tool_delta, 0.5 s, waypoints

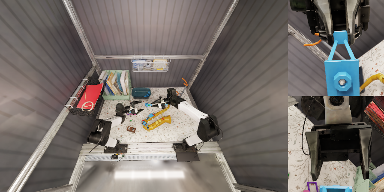R 68 613 404, -97 18 -16, -24 -68 69, 15. L -28 644 411, 97 -10 22, 22 73 -64, 62. Camera 897, -1 77 63, 100 1 0

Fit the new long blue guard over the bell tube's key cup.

R509506500499506492485 L500500500500500500501
